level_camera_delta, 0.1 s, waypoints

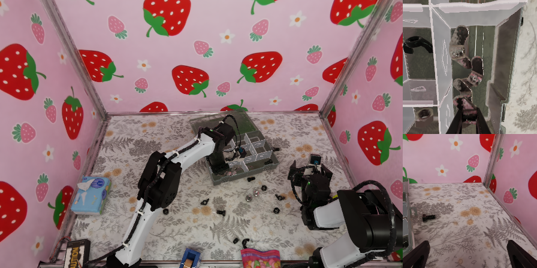R 398 785 484, 29 22 93, 96 -12 -27, 96. L 64 852 503, 20 98 4, 29 -2 -96, 17. Camera 900, -2 77 64, 100 2 0

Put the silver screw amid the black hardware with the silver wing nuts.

R500500500 L503496501501500498483
